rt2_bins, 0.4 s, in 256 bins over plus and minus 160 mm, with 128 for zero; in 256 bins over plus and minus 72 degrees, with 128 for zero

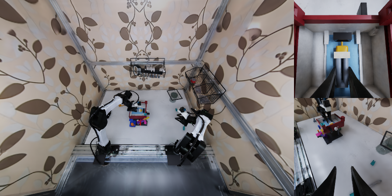R 212 -305 214, 50 66 -56, 80 -61 -1, 34. L 341 68 127, -2 -51 -86, -100 3 0, 28. Camera -140 -64 896, 64 2 -77, 1 -100 -2

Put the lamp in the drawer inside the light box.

0 128 128 128 128 128 128 163 128 123 128 128 128 128 255
